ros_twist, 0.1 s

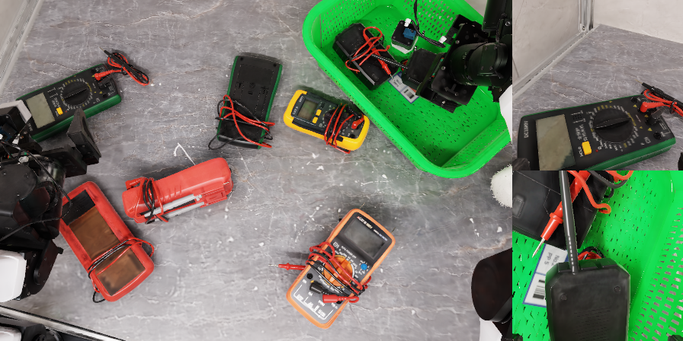R 593 -194 95, 46 20 -87, 88 -21 42, 80. L 338 387 90, 89 37 -27, 40 -91 9, 88. Camera 153 3 750, 28 7 -96, 25 -97 0

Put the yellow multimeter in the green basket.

right_twist: {linear: {x: 0.000, y: 0.000, z: 0.000}, angular: {x: 0.00, y: 0.00, z: 0.00}}
right_gripper: {position: 0.080}
left_twist: {linear: {x: 0.000, y: 0.000, z: 0.000}, angular: {x: 0.00, y: 0.00, z: 0.00}}
left_gripper: {position: 0.088}
